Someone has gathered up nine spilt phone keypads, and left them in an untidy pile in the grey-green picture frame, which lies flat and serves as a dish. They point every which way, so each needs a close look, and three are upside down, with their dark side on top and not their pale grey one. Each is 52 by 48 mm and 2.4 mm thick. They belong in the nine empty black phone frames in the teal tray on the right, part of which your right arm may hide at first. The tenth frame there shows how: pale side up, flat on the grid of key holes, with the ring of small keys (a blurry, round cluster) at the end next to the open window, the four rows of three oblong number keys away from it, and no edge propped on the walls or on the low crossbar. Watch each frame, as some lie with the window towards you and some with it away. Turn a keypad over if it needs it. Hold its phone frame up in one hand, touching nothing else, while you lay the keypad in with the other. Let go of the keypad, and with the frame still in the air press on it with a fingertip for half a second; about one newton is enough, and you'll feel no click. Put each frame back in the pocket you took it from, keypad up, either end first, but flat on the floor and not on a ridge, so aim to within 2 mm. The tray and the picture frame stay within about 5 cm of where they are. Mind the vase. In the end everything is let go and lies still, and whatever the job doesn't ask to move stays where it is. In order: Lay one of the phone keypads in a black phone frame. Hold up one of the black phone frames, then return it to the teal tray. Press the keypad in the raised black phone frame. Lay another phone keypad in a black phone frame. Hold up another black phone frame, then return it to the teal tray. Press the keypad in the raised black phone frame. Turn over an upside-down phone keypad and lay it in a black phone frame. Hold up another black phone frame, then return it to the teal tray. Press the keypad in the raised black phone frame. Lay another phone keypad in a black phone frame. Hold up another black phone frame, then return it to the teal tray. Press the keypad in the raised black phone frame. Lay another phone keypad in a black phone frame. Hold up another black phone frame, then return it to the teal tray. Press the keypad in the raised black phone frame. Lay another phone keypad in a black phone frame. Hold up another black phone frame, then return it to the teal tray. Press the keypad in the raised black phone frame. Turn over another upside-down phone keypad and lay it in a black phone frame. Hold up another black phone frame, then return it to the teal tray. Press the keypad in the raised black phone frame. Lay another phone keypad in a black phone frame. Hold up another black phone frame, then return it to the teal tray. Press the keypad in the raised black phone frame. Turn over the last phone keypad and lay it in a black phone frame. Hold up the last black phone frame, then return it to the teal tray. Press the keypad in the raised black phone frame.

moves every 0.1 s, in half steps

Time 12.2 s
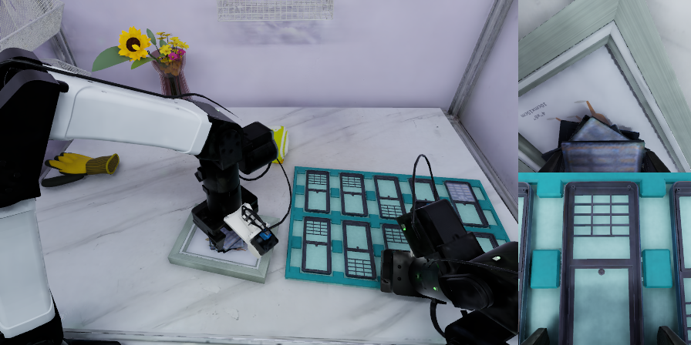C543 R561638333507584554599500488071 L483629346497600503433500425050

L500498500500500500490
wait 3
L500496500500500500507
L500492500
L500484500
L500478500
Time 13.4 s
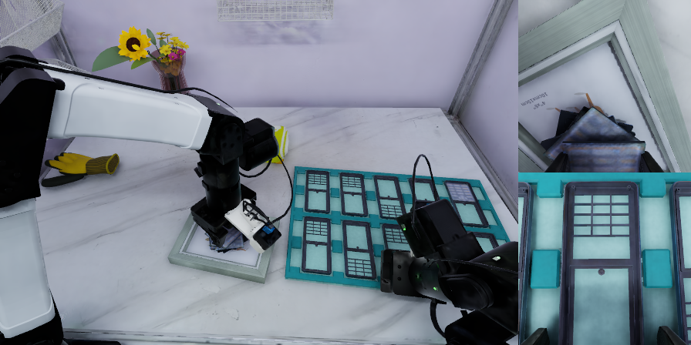C543 R561638333507584554599500488071 L482626345495600501441498419047

L488438505502452497500
L484432507505448496500
L480430507505444496500
L474432508505442496500
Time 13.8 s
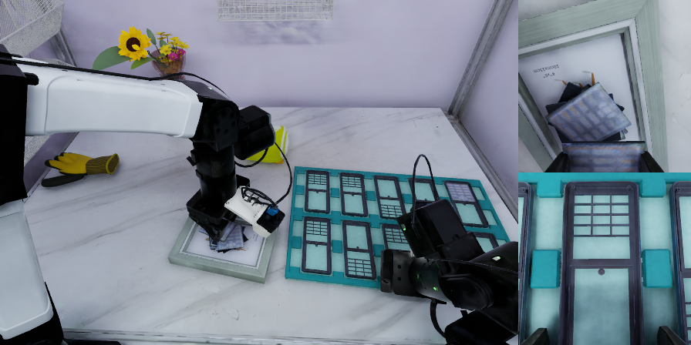C543 R561638333507584554599500488071 L481619346495600500462498408047

L474440508504444498500
L476446509504446498500
L481454510504452498500
L483458509505456496500
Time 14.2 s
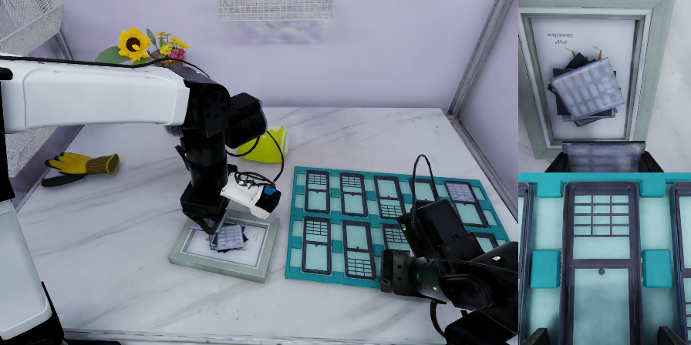C543 R561638333507584554599500488071 L478615346494600499485498401047

L491466508505468496500
L495470509506480494500
L498474511506488494500
L500474512506492494500
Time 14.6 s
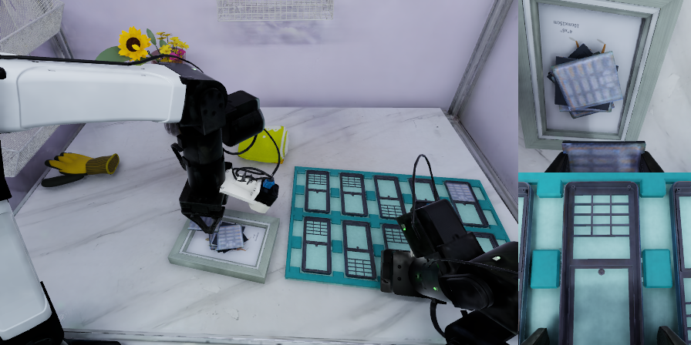C543 R561638333507584554599500488071 L477614346493600498494498400047

L500474512506494494500
L500474512506496494500
L501478510506496494500
L500486504
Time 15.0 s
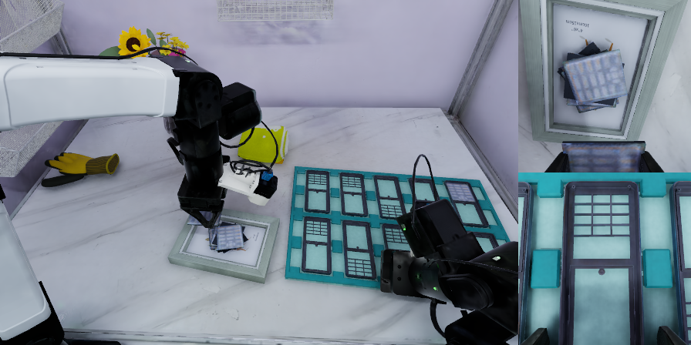C543 R561638333507584554599500488071 L477611347495600500496500400047

L499494502
hold
hold
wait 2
R500500500500500500477 L502502501500490500500
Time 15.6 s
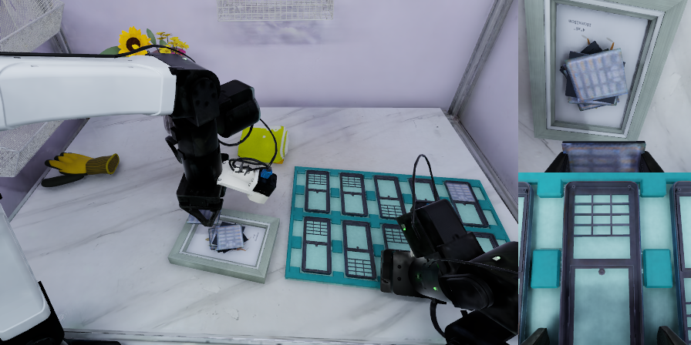C543 R561638333506584554599500488066 L476610348496600501497500400047

R500500500500500500477 L504502500500478500500
R500500500500500500480 L507502500499466502500
R500500500500500500487 L510502499497458501500
R500494500500500500487 L513502498497450501500
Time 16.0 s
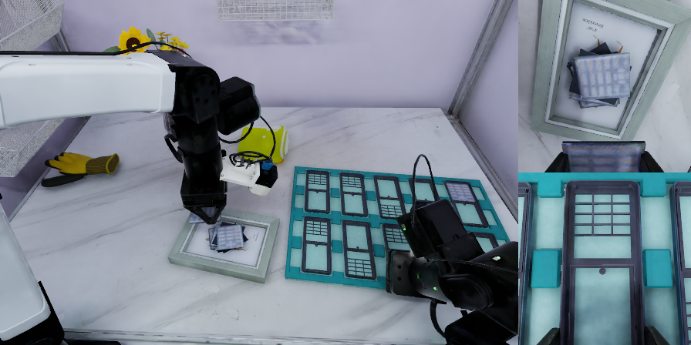C543 R561638333506584554599500488053 L477609348497600501513501401047

R500488500500500500487 L514508496496446502500
R500474500 L516512493494442503500
R500464500 L518516492493442505500
R500454500 L519518490493442505500
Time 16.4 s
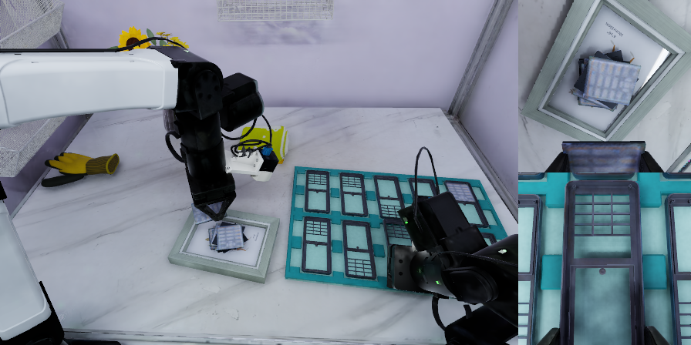C543 R560634333506583555599501488053 L478608349497600500540501408047

R502450497 L519516490493442505500
R485454489497488498490 L518516489494442503500
R468460484497478498490 L519516490494440503500
R443474479495468497490 L519516488492444502500
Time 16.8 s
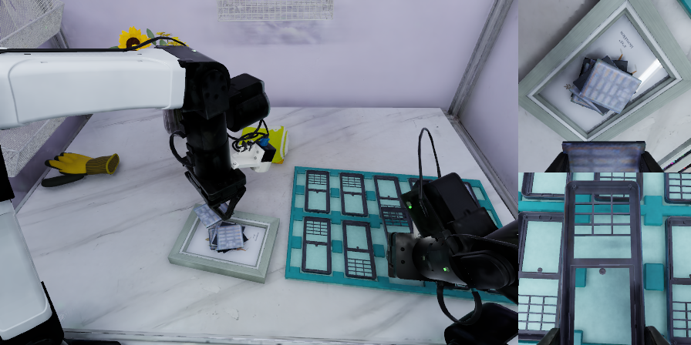C543 R556626333501583556600501496054 L480608349497600498564501423047

R428484477495464497490 L520516489492446502500
R442492481496476495490 L518516489494458503500
R443494486499480497490 L515518490494460503500
R439490490503482499490 L515518490493462505500
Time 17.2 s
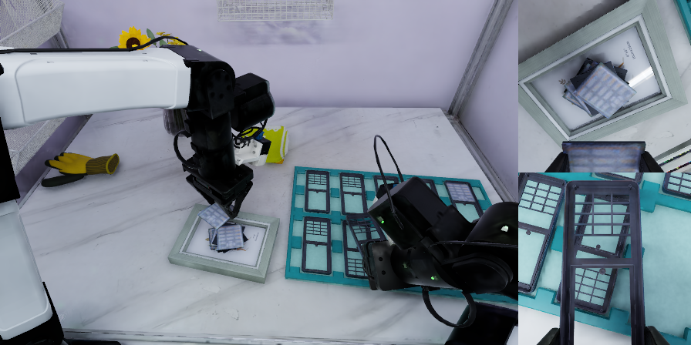C543 R544625328492586551599500516053 L481608349498600497580500440047

R431488492504480500490 L515518490493462505500
R420486495506478501490 L517518491493462505500
R415486500507478504490 L516518488494460503500
R417484501509478505490 L514518487494462503500
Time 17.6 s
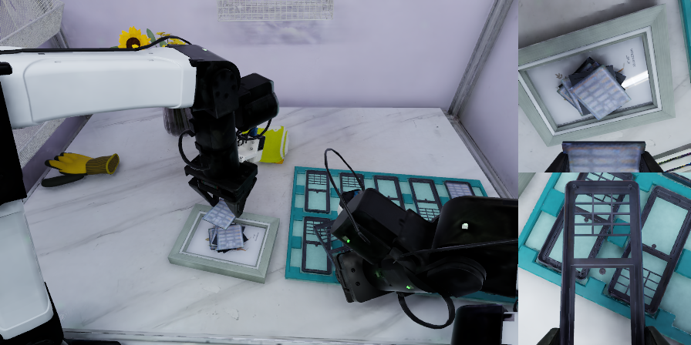C543 R531625325485587547594498533054 L482608349499600496590499456047

R413484503508478507490 L514518487494462503500
R408484503508476507490 L515518490493460505500
R408486503508474507490 L517518491493462505500
R411484502507470508490 L517520491493460505500
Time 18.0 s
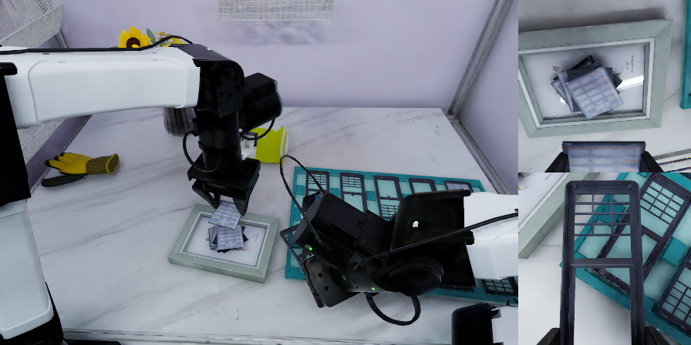C543 R518625324480587545589498545054 L483608349500600495597499475047

R420484503505470507490 L514520487493460505500
R430486501504470505490 L513520489493462505500
R439488502504468505490 L514520487493460505500
R449488501502468504490 L516520488493458505500
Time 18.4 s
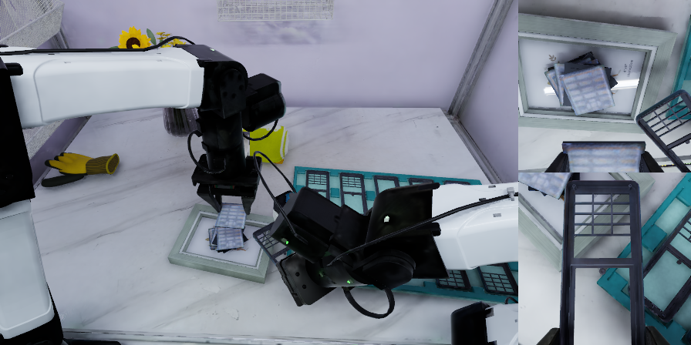C543 R509624324473587542583499556054 L485608349502600494600498495047

R460488502502472504490 L513520489494464506500
R471490502502480504490 L515520490494460506500
R481492501502488504490 L516520488494454506500
R488494500503492502490 L516522488493448505500
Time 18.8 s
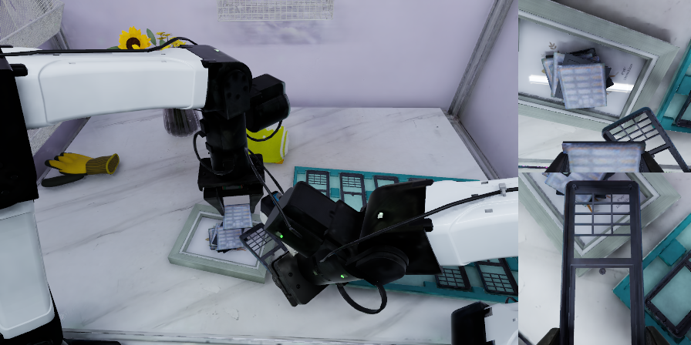C543 R506623324469586540578499563054 L486608348503600493599498516047

R492496502503494502490 L517522487493444505500
R492496502 L517524487493442505500
R493496500 L520524489493442505500
R495496501 L518524489494444503500
